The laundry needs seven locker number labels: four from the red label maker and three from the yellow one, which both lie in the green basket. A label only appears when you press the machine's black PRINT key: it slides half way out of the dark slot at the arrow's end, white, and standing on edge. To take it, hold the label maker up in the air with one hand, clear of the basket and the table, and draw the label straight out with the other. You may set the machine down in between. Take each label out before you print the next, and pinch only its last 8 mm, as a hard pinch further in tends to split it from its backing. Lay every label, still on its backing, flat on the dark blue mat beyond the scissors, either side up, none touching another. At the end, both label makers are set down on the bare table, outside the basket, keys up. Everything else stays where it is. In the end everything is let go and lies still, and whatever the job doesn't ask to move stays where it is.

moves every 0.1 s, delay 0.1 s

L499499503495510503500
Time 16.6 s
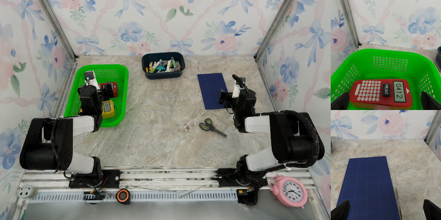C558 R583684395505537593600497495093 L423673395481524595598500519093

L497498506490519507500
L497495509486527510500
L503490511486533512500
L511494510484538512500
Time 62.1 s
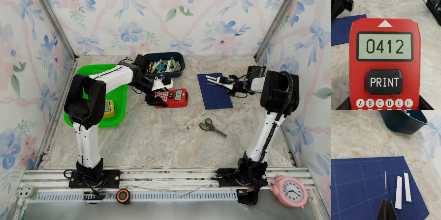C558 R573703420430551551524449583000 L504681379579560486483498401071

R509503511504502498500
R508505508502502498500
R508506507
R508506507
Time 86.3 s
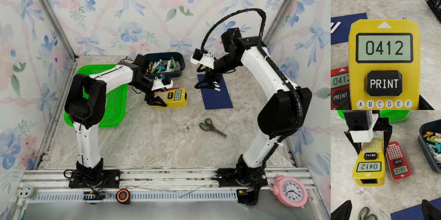C558 R534653385435575510518502598088 L503681379578561486483499401071

L500503499
L499503500
L499503500
L499503500
L499503500
L499503500
L499503500
L499503500
L499503500
L499503500
L499503500
L499503500
L499503500
L499503500
R487508504 L499502500499500501490
R474516507500499501500 L499502500
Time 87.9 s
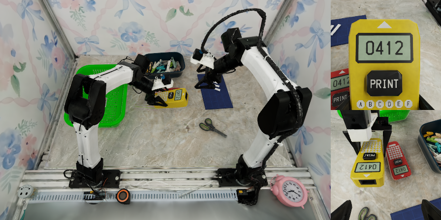C558 R534653385435575510518502598088 L504681379579560486483499401071

R463523510 L499502500
R459527515502499500500
R459531520
R461535523
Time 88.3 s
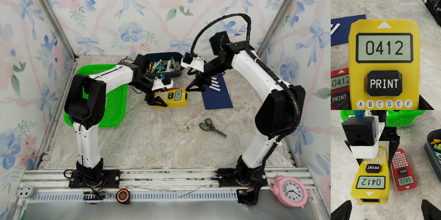C558 R523657384433573507513502599088 L504681379578560485483498401071

R462536523501503498500
R462535522502504498500
R471532519502504498500
R480528517502504498500
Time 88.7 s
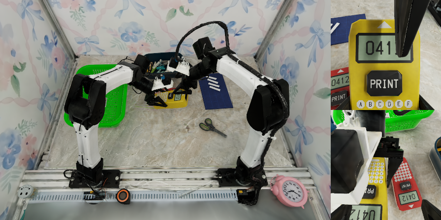C558 R509667387432573506512502599088 L504681379578561485483497401071

R496536515501504495500 L501498502
R508546513501504492500 L501496502
R513550510500503489500 L501494502
R516549509500503487500 L501491502
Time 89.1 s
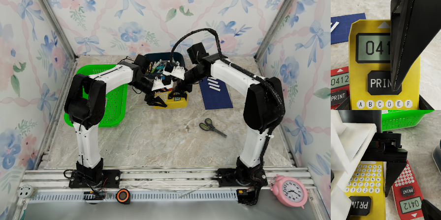C558 R508673387433574507513502599088 L503682378577563485483496401071

R515542508499502488500 L503486502502500497490
R514539507499502488500 L504484502502501495490
R515537507499502488500 L504483502502501494490
R515536507499502488500 L505482502502501494490
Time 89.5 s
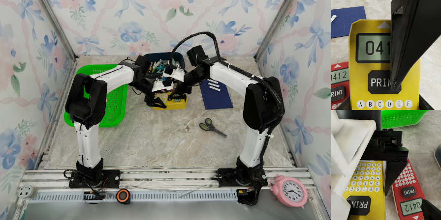C558 R507675388433574507513502599088 L503683378575565485484496401071

R508506507500502493500 L504486502501501494490
R500477508501502499500 L505491502501501494490
R516463501501502501494 L505491501501501494490
R533456492501502502494 L505491501501501494490
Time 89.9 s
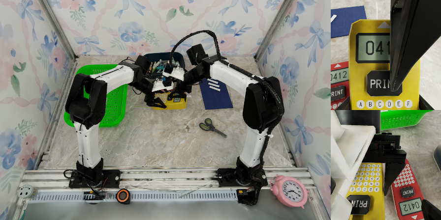C558 R508673388433574508513502599087 L503683379575564485484496401071

R548460477502502506485 L503492501501501495490
R552458465504500510488 L503493501501501496490
R543474461504498513480 L503494500501501496490
R531488467504496515485 L502494500501501496490
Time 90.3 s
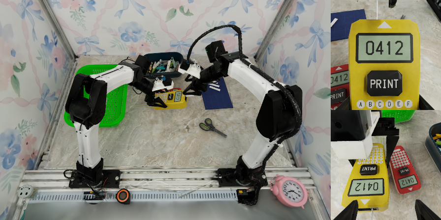C558 R527663381431571512519502598065 L503683379576563485483497401071

R517507481504495514478 L502495501501500497490
R508515493505496513485 L501496500
R498508502507496510480 L501497499
R493499507508497508487 L499498499
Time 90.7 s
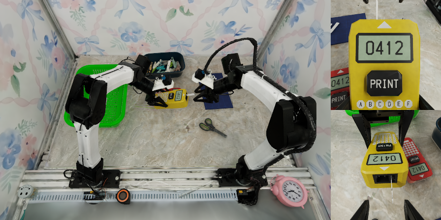C558 R534671374425565509518507598037 L504682379578561485483498402071

R491490509508497507494 L499499499
R493490507506498505500 L499499499
R494491505504498504500 L499499498
R495492503503499503500 L499499498
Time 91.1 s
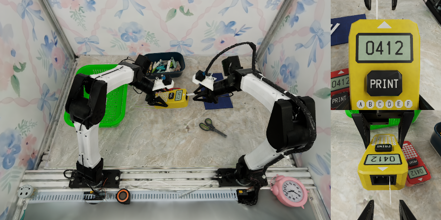C558 R533670376423562511516503599031 L504682379578561485483498402071

R495493503503499503500
R496493503502499503500
R497494502502499503500
R498495502
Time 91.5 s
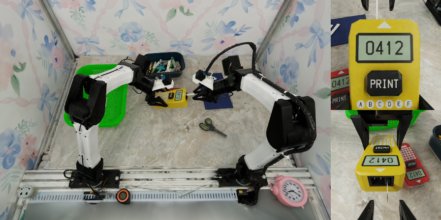C558 R532670376422561511516502599031 L504681379578561485483499402071

R498496501
R499498501
R500498501
hold
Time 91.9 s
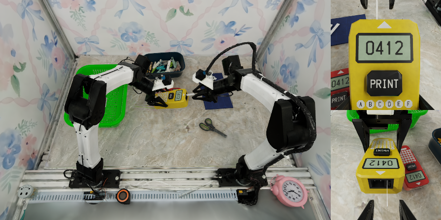C558 R532669376421560511515501599031 L504681379578561485483498401071

hold
R500497501
R501495502
R501495502
R500495502
R500497501
R500498500
hold
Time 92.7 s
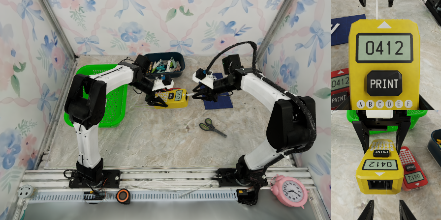C558 R531668377420560512515501599031 L504681379578561485483498402071

R500498500
hold
hold
hold
hold
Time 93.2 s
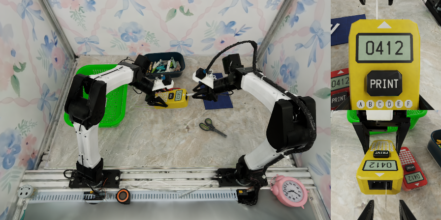C558 R531668377421560511515501599031 L504681379578561485483498401071

hold
R500500501500500500470
R500500501500500500470
R500500501500500500489
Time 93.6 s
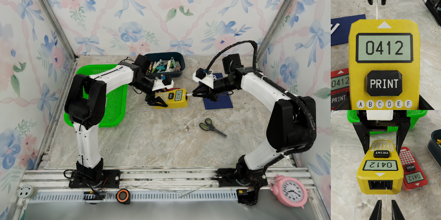C558 R531667377421560511515501599000 L504681379578561485483498402071

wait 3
R502500500
R504500499
R508498499
R513496498
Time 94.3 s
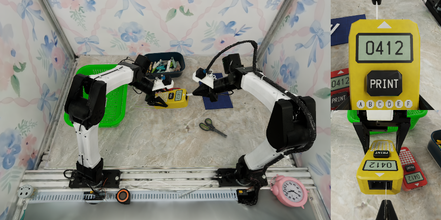C558 R532667377420559511514500599000 L504681379578560485483498402071

R520493497
R525491496 L498502500
R531488495 L498502500
R534486492 L497502500
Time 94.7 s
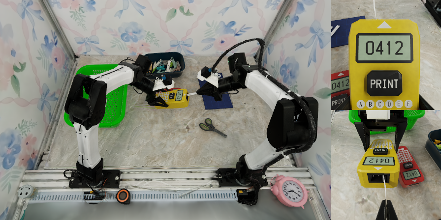C558 R537665377420559512515500599000 L505681378579560485482499402071

R536499500504500498500 L498502501
R537512508509500497500 L499501502
R538530521514501496500
R537542532518502495500
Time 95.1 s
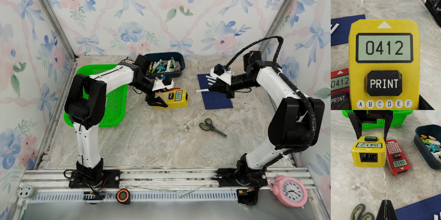C558 R552665382422560521519491598000 L504681378578561485483498402071

R537550538521503495500
R537551543524503494500
R538547547526503494500
R539544549528503493500
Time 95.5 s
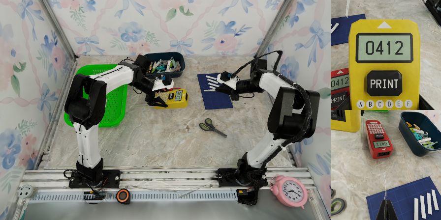C558 R564681394426558535523473594000 L504681378578561485483498402071

R537543547528504493500
R535542544528504493500
R524539532521502495500
R514536521515501497500
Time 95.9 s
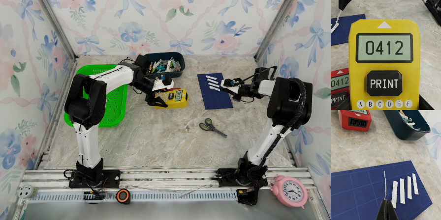C558 R575696407432553550525452584000 L504681378578561485483498402071

R505525510509500498500
R501517503506500499500
R500509499504500500500
R500506497
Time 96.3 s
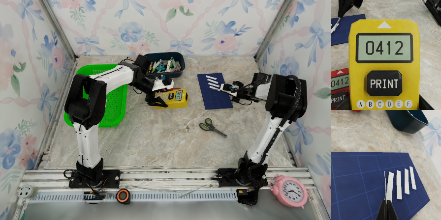C558 R577702411433550555524444580000 L504681378578561485483498402071

R499507495
R499508494
R499509493
R499510493
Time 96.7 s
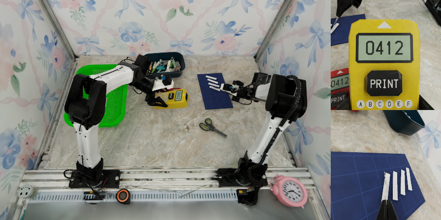C558 R576701411432548555523443579000 L504681378578561485483498402071

R500509494
R500505496
hold
hold
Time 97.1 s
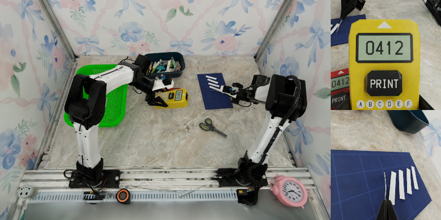C558 R576704409432549555524444580000 L504681379578561485483498402071

hold
hold
R500499500499500500516
R500499500499500500516
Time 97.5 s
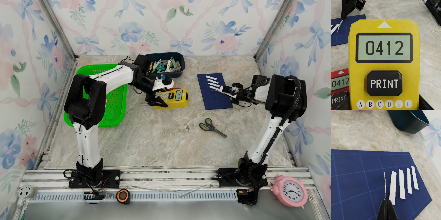C558 R576704409432549555524444580004 L504681379578561485483498402071

R500499500499500500512
hold
hold
R500498501
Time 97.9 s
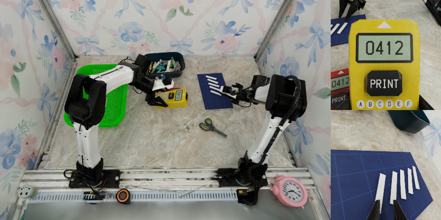C558 R576704409432549554524445580016 L504681379578561485483498402071

R502488501501500500506
R504478500501500499506
R505468500502500499508
R506459501504500499505
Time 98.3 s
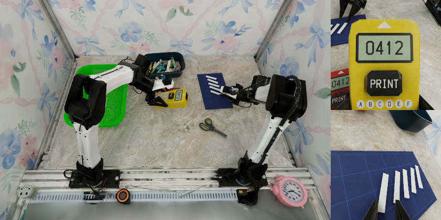C558 R577702408432551553525448582024 L504681379578561485483498402071

R486451494497498498515
R465449484489497498513
R450447477482497498519
R443450472477497497513
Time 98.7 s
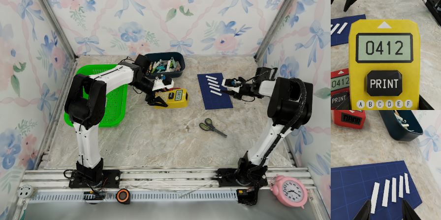C558 R569686405430553548522451585044 L504681379578561485483498401071

R447456470473500496519
R452461468471501496513
R453462466470502495519
R452460464470502495513
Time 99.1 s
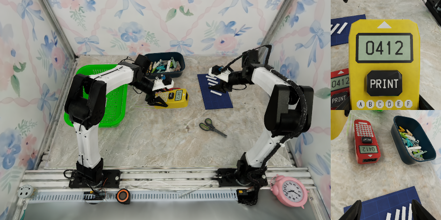C558 R550670398429563531516471595069 L504681379578561485483498402071

R452463465471502494518
R453467467471502494512
R454489476477503494507
R454512485482504494500
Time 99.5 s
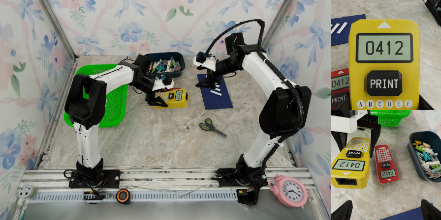C558 R533656391429568517512489599087 L504681379578561485483498402071

R454533495487505494500
R452539506492505495500
R456538513497505497500
R460537516500505497500
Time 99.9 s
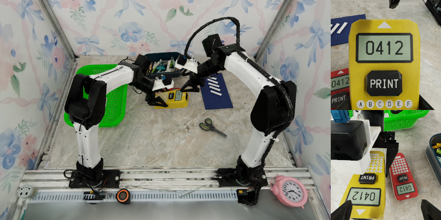C558 R515664387432573505512504599087 L504681379578561485483498402071

R472529515502505498500
R481522514504504498500
R497530511503503496500 L500498500
R508541509503502492500 L500496500
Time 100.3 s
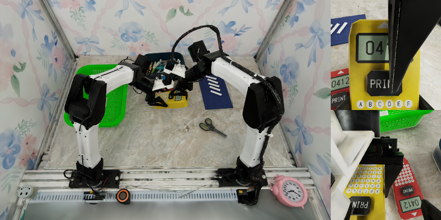C558 R508671389432573506514504599087 L504681379578561485483498402071

R513546505502502490500 L500493499
R517548504501501487500 L501489499
R515541503500501487500 L502485498500501497490
R515536503500501487500 L503482499501502495490
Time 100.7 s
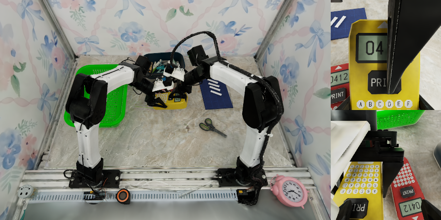C558 R508676389432573507514503599087 L503684379576564486484497401071

R516535502500501487500 L504481498501502494490
R516534502500501487500 L505480497501502494490
R509505503501501493500 L504485498501502494490
R502475504502501499500 L504489498501502494490
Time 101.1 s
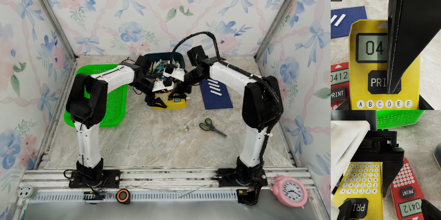C558 R507676389432573507514503599087 L503684379575565486484496401071

R518463495502501500495 L504489498501502494490
R534457485502501500495 L504490497501502495490
R549460469503501504485 L502492498501501496490
R553462456504499508487 L501493498501501497490
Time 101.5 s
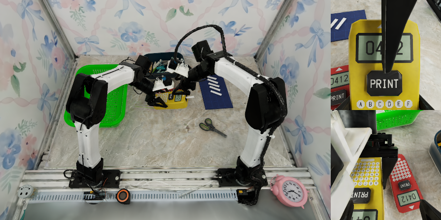C558 R516666387432573510518504598078 L504683379577562485483497401071

R545481453504497511479 L501493498501501497490
R534495461504495512485 L501494497
R519512476504495512479 L500494498
R510520490505495511486 L500495498
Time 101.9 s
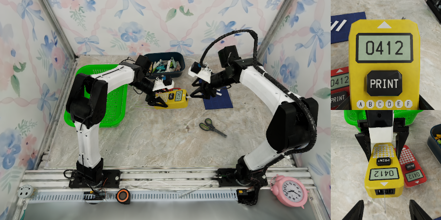C558 R530662375426567511520506598054 L504682379577561485483497402071

R501515500507495508481 L499496498
R496507505509496505487 L499497498
R494499506509496504493 L499498498
R495499504506497502500 L499500498
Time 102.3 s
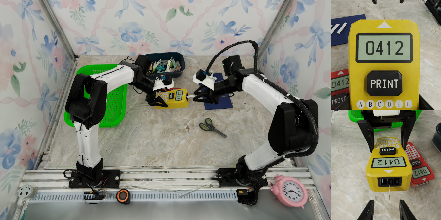C558 R532668373422562510518506598031 L505681379578560485482498402071

R497499502504498502500 L498502498
R498500501504498501500 L498504498
R498501501503498501500 L499503499
R498501500503498501500 L499502500
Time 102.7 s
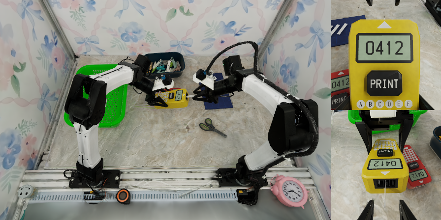C558 R532668374421560511517504598031 L504681378578560485482499402071

hold
hold
hold
hold
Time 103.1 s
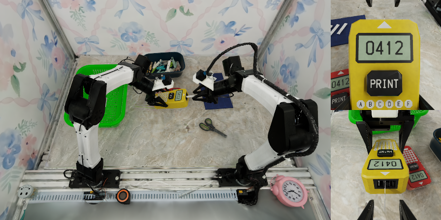C558 R531668374420559512516502599031 L504681379578560485482498402071

hold
hold
R500500499500500499470
R500500499499500499470
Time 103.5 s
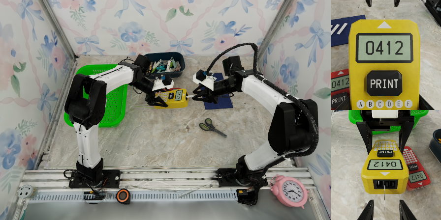C558 R531668374420559512516502599021 L504681379578560485482498402071

R500500500500500499489
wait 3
R502499499
R504498499
R508496499
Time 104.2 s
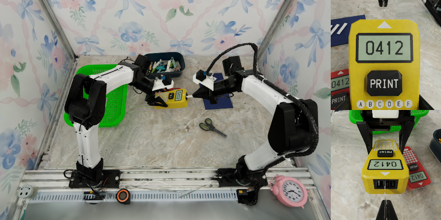C558 R531668374420559511515501599000 L504681378578560485482498402071

R512493498
R518489496
R526486496
R533483495 L499502502
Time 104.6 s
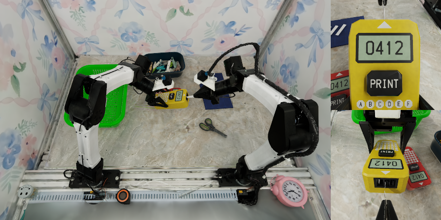C558 R533667373420559510514502599000 L505681378579560484481498402071

R537481495 L499502502
R539493501506501498500 L499502502
R539506509510501498500
R540522520516501497500
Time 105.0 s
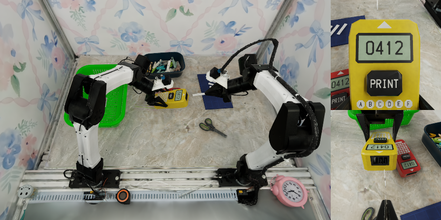C558 R548664376422561517519497598000 L504681378579560485482498402071

R539536529520501496500
R539546536523501496500
R539547542526502495500
R540543546529503495500
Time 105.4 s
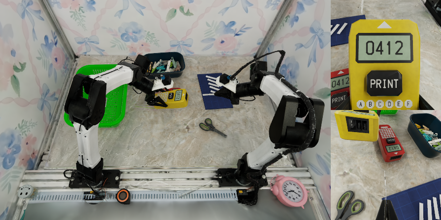C558 R559676382425560528522482596000 L504681379578560485482498402071

R541540548531503494500
R540538547531503494500
R538537545530503494500
R526534534523501495500
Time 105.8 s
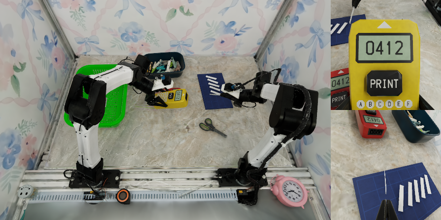C558 R573694396431555547526458587000 L504681379578560485483498402071

R516531524517500497500
R507520514511499498500
R503513508508499500500
R502505505505499500500
